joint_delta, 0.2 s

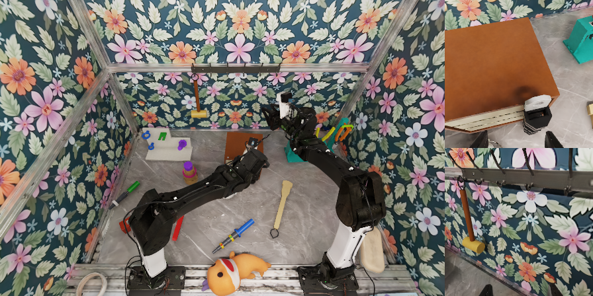R joints 13 108 85 22 -20 0, 555 -120 328, 84 54 -2, 54 -84 0, 41. L joints -51 102 83 -21 -28 -20, 370 -36 210, 79 -24 -57, -31 -95 -3, 44. Camera -119 66 889, 64 1 -77, 0 -100 -1

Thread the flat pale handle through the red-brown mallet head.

R500500500500500500501 L464524518443475449501
